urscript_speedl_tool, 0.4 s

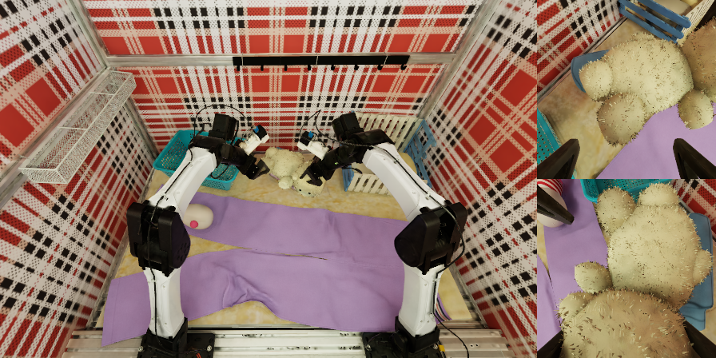R 131 576 513, -58 76 28, 51 7 86, 85. L -36 574 549, 60 68 42, 58 -2 -81, 85. Camera 797, 0 77 64, 100 0 0

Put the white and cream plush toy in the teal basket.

speedl(in_tool([0.000, 0.000, 0.000, 0.00, 0.00, 0.00]), a=5) # right
rq_move(125) # right
speedl(in_tool([-0.006, 0.005, 0.055, 0.00, 0.00, 0.00]), a=5) # left
rq_move(12) # left
